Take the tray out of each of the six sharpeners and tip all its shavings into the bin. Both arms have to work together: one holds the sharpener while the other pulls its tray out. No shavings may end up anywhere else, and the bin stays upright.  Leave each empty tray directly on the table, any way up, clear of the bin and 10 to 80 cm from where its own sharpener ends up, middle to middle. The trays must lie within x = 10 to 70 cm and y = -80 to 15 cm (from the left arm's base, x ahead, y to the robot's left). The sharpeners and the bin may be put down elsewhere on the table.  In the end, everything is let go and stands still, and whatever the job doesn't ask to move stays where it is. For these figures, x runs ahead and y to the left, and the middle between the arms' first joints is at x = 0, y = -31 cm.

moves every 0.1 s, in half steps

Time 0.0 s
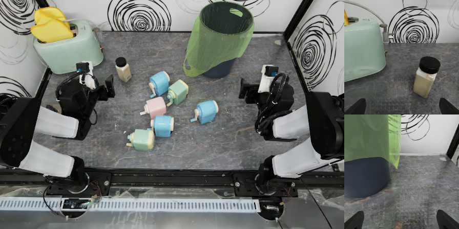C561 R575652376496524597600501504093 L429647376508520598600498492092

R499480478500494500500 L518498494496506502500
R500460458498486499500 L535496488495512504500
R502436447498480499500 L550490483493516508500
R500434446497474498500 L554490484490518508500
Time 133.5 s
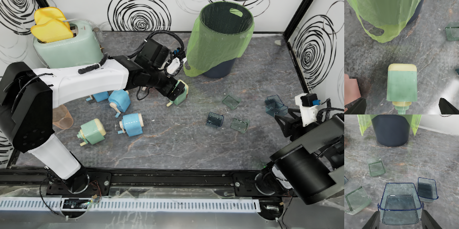C561 R590651337463547580590498543053 L499646366548577543568498427092

R479524492504496509500 L502494501
R478520494504498509500
R476518493502498513500
R474520493501500514500
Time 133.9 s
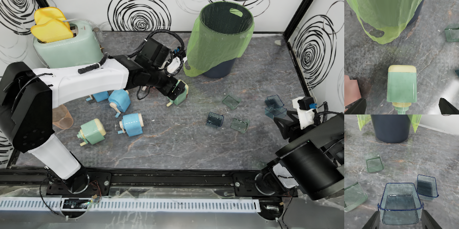C561 R591654337464547580590494544053 L499646367548576543568498427092

R474520493501500514500
R472520492501500514500
R474518493500500516500
R474512493500500519500
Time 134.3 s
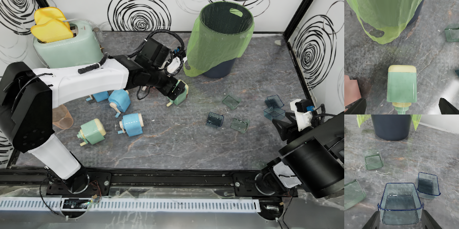C561 R591657337464547581590493544053 L499646367548576543568498427092

R472508492500500519500
R472504492500500519500
R470502491499500518500
R470502491499500518500
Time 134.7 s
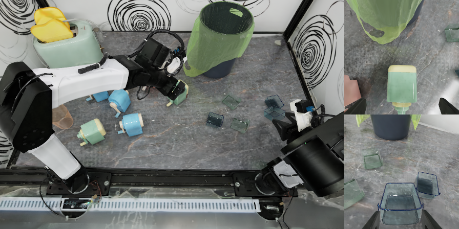C561 R591658337464547581590493544053 L499646367548576543568498427092

R470502491498500520500
R475500492499500518500
R481498493499500513500
R489498495499500509500
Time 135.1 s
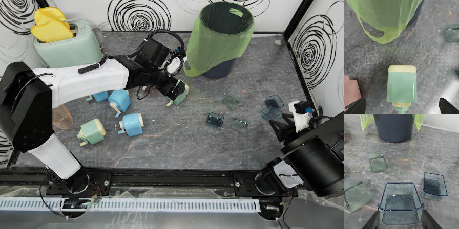C561 R588658337461544581590499544053 L499646367548576543568498427092

R494500499
hold
hold
hold
R500520500 L502522504
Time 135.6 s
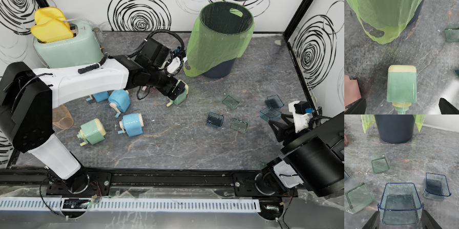C561 R587658336461544581590500544053 L499646367548576543568498427092

R500540500 L506544509500502500500
R502554501 L512566512
R510550503 L510582511499504502500
R515540507503500490500 L505582508
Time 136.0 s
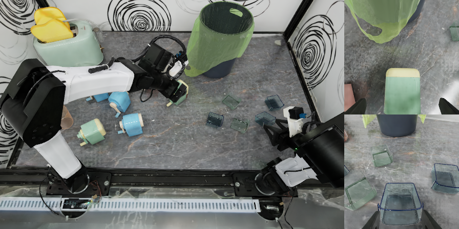C561 R586665335459544580590505544053 L501651368548576543568498427092

R516524508505500489500 L503554507
R515520507505500489500 L506540506
R513522506502500489500 L506536506
R510526503500500493500 L503544502
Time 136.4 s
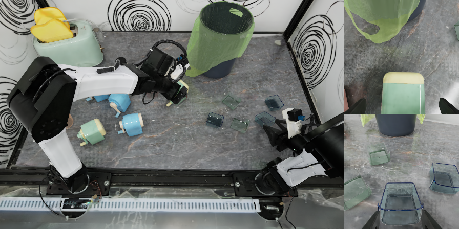C561 R587667337459541582590502544053 L502657370549576543568498427092

R509528501497500493500 L500548500
R508530498492500493500 L499546497
R507530497491500492500 L499542497
R508534495491500492500 L498540496
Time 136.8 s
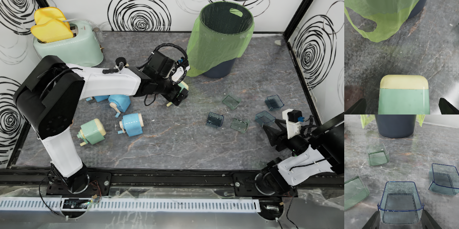C561 R587668337459538583590501544053 L503660371549576543568498427092

R506536494488500493500 L498542496
R506534494488500493500 L496538495
R506530494487500490500 L494532494
R506528494487500490500 L492528493
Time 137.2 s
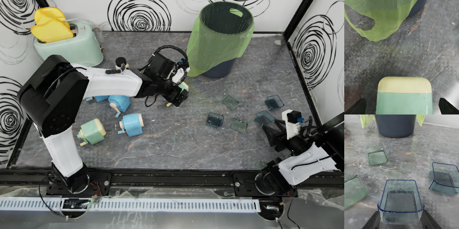C561 R587669337459538583590501544053 L503662371549575544568498427092

R507526492486500492500 L492526493
R507526492486500492519 L494526491498504503460
R507526492486500492519 L494526491498504503460
R505520496491500492512 L494524491498504503467
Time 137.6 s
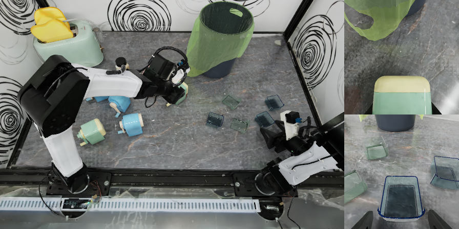C561 R587672336460543581590501544071 L503663371550575544567499426054

R503510499496500495500 L494518494498504503486
R502502501 L495518492498502503487
L495518492495502504487
R499496502 L495518492495502504490
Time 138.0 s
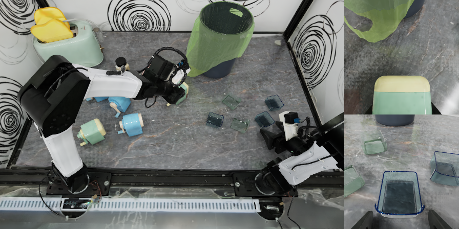C561 R588673336461545580590500543071 L503663371550574544566499425054

R499496502 L492518493495500504490
R499496502 L494518491495500504490
R499496502 L494518491495500504490
R499496502 L494518491495500504490
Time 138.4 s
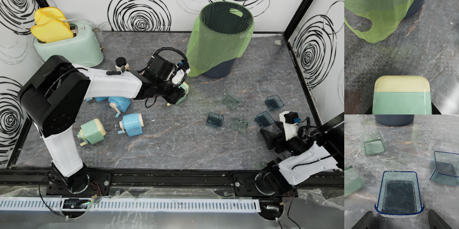C561 R588673336461545580590500543071 L504663371551574544566499425054

R499496502 L494518491495500504490
R499496502 L492518493495500504490
R499496502 L492518493494500506490
R499496502 L492518493494500506490
L494518491494500506490
L492518493494500506490
L492518493494500506490
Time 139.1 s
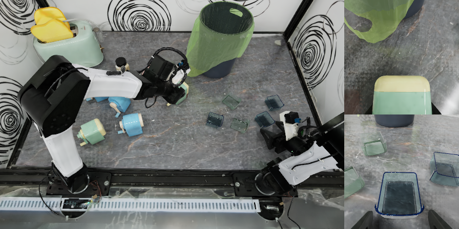C561 R588673336461544581590500543071 L504663371551574544566499425054

L492518493494500506490
L494518491494500506490
R499472497 L492492493501500498490
R500444493 L492466493505500491490
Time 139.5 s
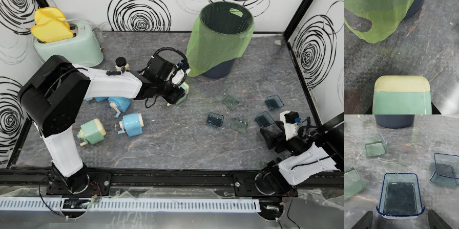C561 R588672336461544581590501543071 L504663371551574544566499425054

R478414498502490501521 L492424493513500482490
R451400503502478504521 L494384491520500475490
R423418507500472512511 L494366494521510473490
R409440508497470517500 L502352504522522471490
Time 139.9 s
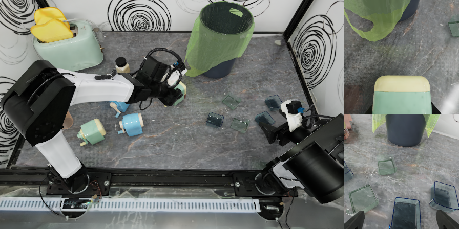C561 R581657338453542578584494554092 L501656367556570545564498423054

R412456510494472517500 L501366505518534474490
R422460516495476516500 L500386500514544481490
R429462520496478514500 L504390493513550482490
R434462523498480511500 L509378489514554481490
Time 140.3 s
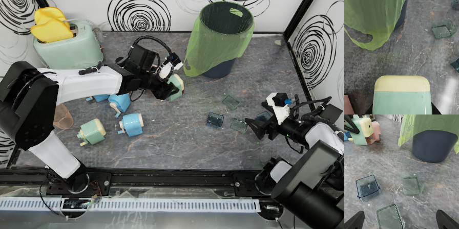C561 R567651339439540568574499567092 L498650367565568536552495415054

R437462527498480511500 L508368484515558479490
R437462530499480509500 L504366479515558479490
R438462533501482505500 L502368473514560481490
R442460537503482502500 L498374468511560481490
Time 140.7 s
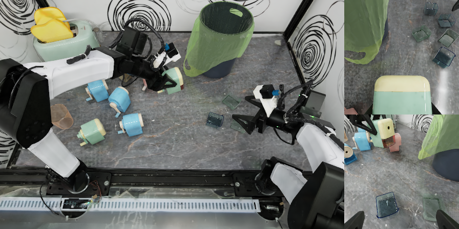C561 R551646341423535553559505581092 L497638366576563517526494404054

R445456541507484500500 L496382465509560482490
R448452548508484498500 L492398463505560484490
R446448551513484498500 L489412456501560487490
R443446555513486498500 L487416452500560488490
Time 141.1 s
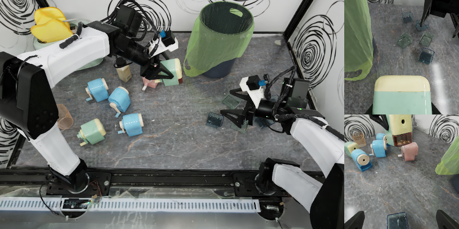C561 R539641343414533540544508589092 L496627365580560498500496400054

R442448554514486499500 L485418451500554488490
R441442555516484500500 L485420451498548487490
R441440555518484501500 L488436455496532488490
R437440553518482501500 L492450460496520488490
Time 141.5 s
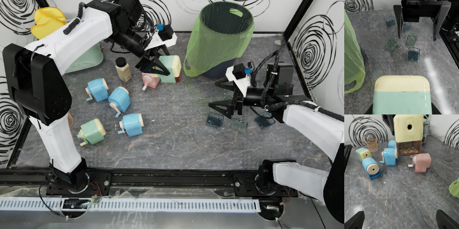C561 R527635347409530527530508595092 L495622362578560482479497402054

R439438547518486501500 L493458465495512490490
R444438546516492500500 L497456477496506488490
R454444542514498499500 L500454484498504487490
R463452541514502499500 L502454489498502487490
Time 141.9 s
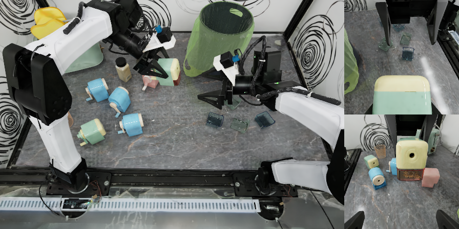C561 R517628349406528518520506598092 L494621360578559478476496403054

R473460540513506498500 L502458492500502488490
R480464537511508497500 L501466494501500491490
R485466536511510497500 L499478495
R486468534511510497500 L499486495
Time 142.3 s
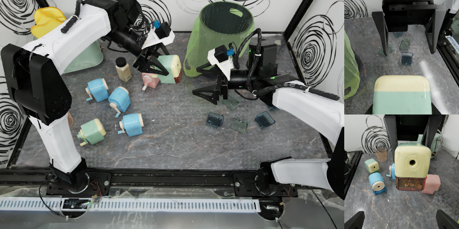C561 R513624351405528517519505598092 L495618359580556477475496403054

R489474533508510498500 L498488496
R489474533508510498500 L498490496
R489474533510510499500 L498492499
R490474532511510497500
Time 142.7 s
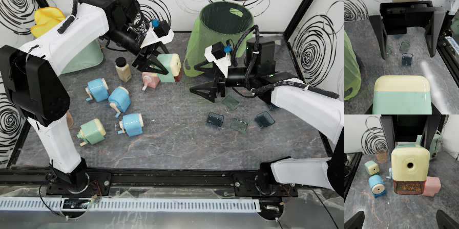C561 R511622351405528517519506598092 L494616359580555478475498403054

R494476529511510497500
R497478531511510497500 L499506502
R501482529510510499500 L499506502
R502486527508510498500 L499506502
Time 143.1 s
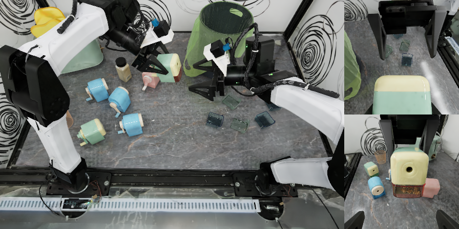C561 R511621352405528517519505598092 L494616359580555478475497403054

R501486526508510498500 L500504500
R501486526510510499500 L500504500
R500488523510508499500 L500504500
R501490517507506500500 L500504500
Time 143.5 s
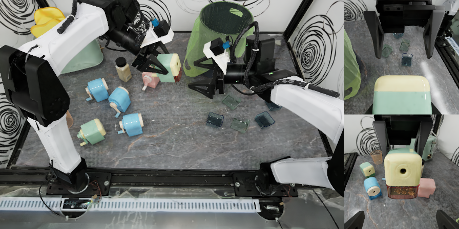C561 R511621354406528520522503597092 L494616359580555478476497403054

R500492512507502500500 L500504500
R500494504 L500504500
R499496502 L500504500
L500504500
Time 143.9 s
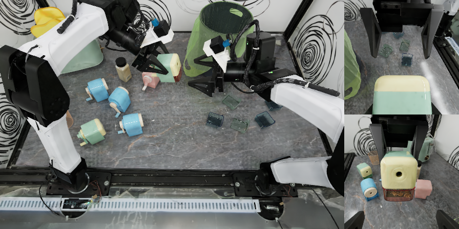C561 R511619355407528522524501597092 L494616359580555478476497403054

L500504500
L500504500
L500504500
L500504500
L500504500
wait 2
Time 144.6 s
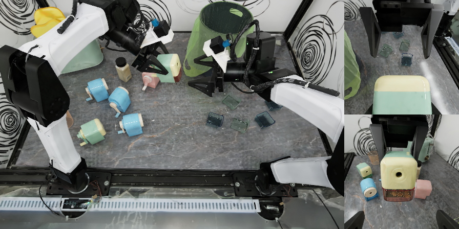C561 R511619355407528522523500597092 L494616359580555478476497403054

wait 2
R484508500496500500495
R471514501495500501495
R465518504493500500494
R479514508495504501494
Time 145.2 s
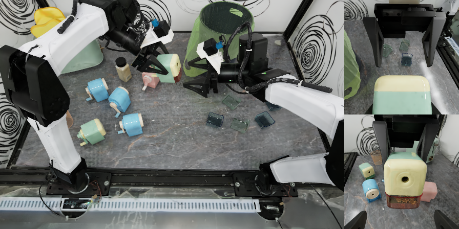C561 R506621355406528519520502598085 L494616359580555478476497403054

R484510511496506500494
R486506512497506501494
R482508510497506501494
R484508511497506501494
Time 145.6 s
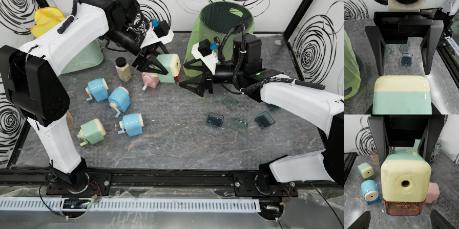C561 R503623355406529519521502598076 L494616359580555478476497403054

R485504510497506501494
R487504511497506501494
R487506511497506501495
R491502511
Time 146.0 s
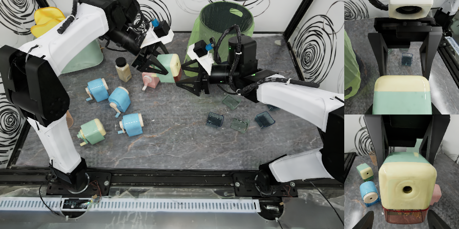C561 R501624356406529519521502598069 L494616359580555478476497403054

R497500510
R500496507
R500496507
R501498505
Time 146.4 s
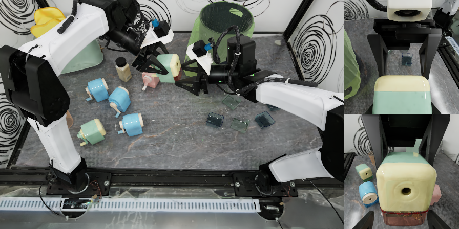C561 R501624356406529520522502598069 L494616359580555478476497403054

R501498505
R500498504
hold
hold
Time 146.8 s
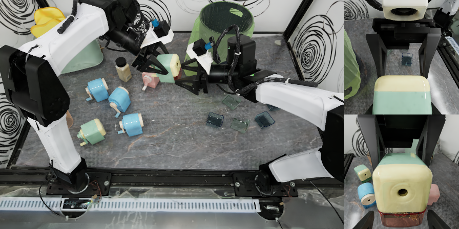C561 R501624357407528521523503597069 L494616359580555478476497403054

hold
hold
R501500498500498500495
R501500498500498500495
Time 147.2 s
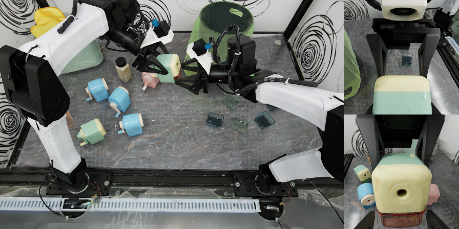C561 R501624357407528522524503597065 L494616359580555478476497403054

R501500498500498500494
R501500498500498500494
R501500498500498500494
R501500498500498500494
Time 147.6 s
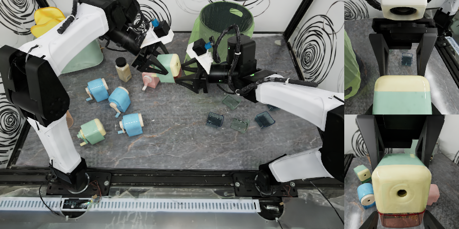C561 R501624357407528522523503597058 L494616359580555478476497403054

R501500498500498500494
R501502498500500500494
R499502497500498500494
R499502497500498500495
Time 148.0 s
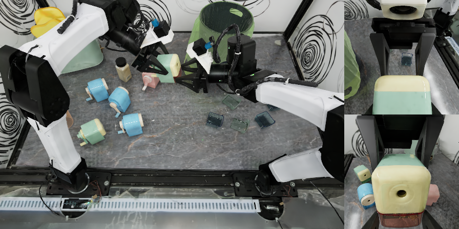C561 R501623357407528522523503597054 L494616359580555478476497403054

R499502497500500500495
R499502497500498500507
hold
hold
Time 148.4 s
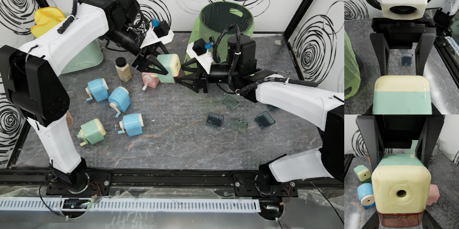C561 R501623357407528522523503597054 L494616359580555478476496403054

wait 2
R506496494499500497500
R514490492499502497500
R527484486500504496500
R539480482499506495500
R546478481500504496500
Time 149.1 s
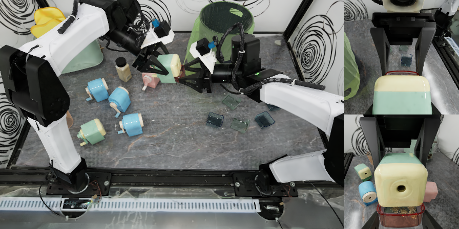C561 R504622356407530522525503597054 L495616358580555477475497403054

R546478481 L498502503
R548480482 L496502502
R551482482 L496504502
R554480481 L496502502
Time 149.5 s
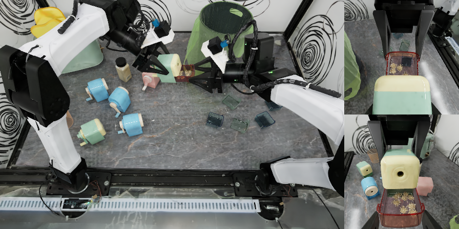C561 R512620354408531523525503597054 L495616359580555478475497403054

R554480481
R565470486500502500500
R572462492497504501500
R563450515492510502500 L500506488
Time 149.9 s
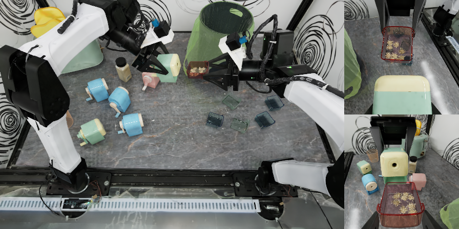C561 R522615355408530526528503596054 L494616359580556478476497403054

R546446528487514502500 L501514479499498502490
R533446541480516502500 L502520473500496504490
R522472532480514502500 L504504479
R526476539476518502500 L506496475509494501490
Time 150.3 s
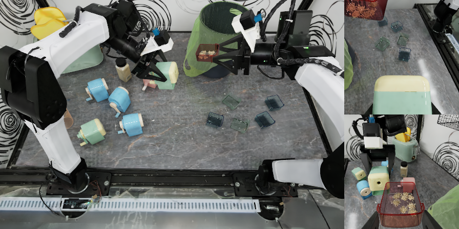C561 R527606361409529530533506594054 L493622357579558478479492403054

R527474544473520502500 L509500466509494501490
R533456562472526504500 L510514452507492504490
R527470544477522503500 L511504470509494501490
R529478545476524502500 L511512470511490502490
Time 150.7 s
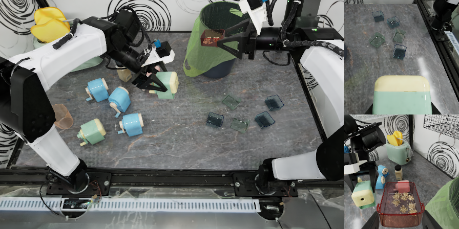C561 R530599369411529534539513591054 L493626350577560480482492402054

R532480555473526502500 L510522464511488505490
R531484554477524500500 L509518466510490503490
R535488558477526500500 L513518463511490505490
R536492560476528502500 L514522466514486504490
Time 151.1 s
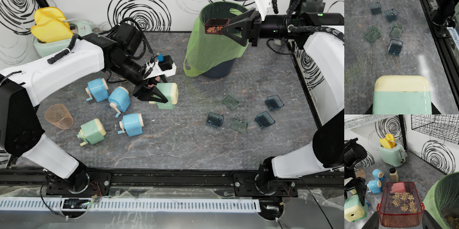C561 R533595376413530538545520587054 L493631343575564483486491401054

R542490574474530501500 L510536452512482507490
R546494582473532502500 L513538447511482509490
R545500584473532502500 L515536455512480507490
R546508582471534501500 L516536463513478506490
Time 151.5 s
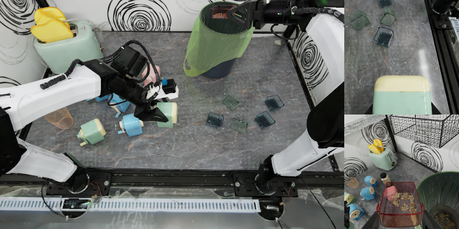C561 R539592389417532545554529579054 L493642330570570488493491401054

R548512583473534502500 L514542466512476507490
R548512583473532502500 L515544472515476507490
R539514559478526501500 L516522493515480502490
R533512546481522500500 L516524508514480499490
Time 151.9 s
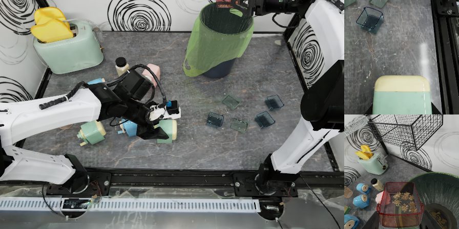C561 R544592401421535551561537570054 L493651321565576493500491400054

R527512533484520500500 L516522519514482497490
R526506534487520499500 L514528515514484497490
R524510526489518498500 L514516511511490497490
R522512518455532524500 L517512515512492496490
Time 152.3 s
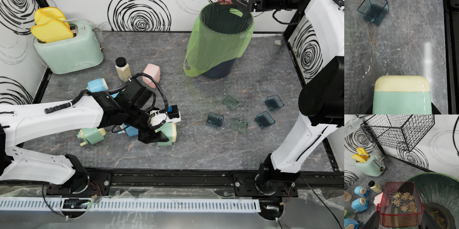C561 R545592404423536553564541565054 L493657322563578499507493400054

R519510511428544545500 L519510519512494496490
R519510511429542544500 L515510514510494495490
R516510512415548556500 L514510511509496496490
R516508512401556566500 L514506511509498494490
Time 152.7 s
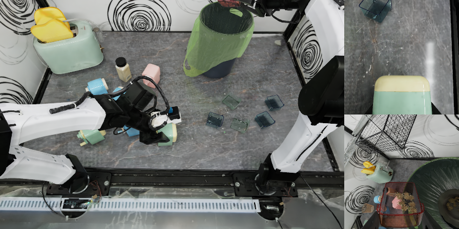C561 R545592404423536553559573535054 L493660322563578501509494401054

R517510510384564579500 L514506511509498494490
R517508510378568585500 L514510508509498494490
R517508510373570589500 L514510508509500494490
R517508510372570591500 L515510509509500494490
